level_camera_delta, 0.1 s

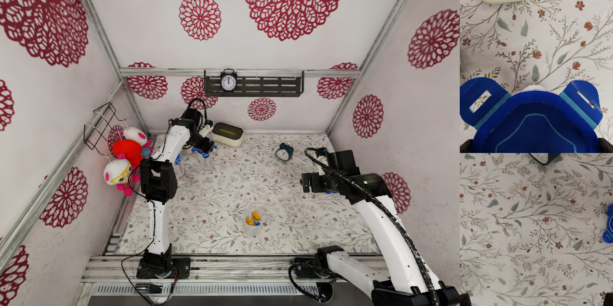R 321 617 379, -5 82 57, 100 0 8, 92. L -129 718 640, 22 91 36, 84 0 -54, 85. Camera 879, 0 77 64, 100 0 0

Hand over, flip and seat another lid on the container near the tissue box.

R500500500500500500501 L500500501500500500489
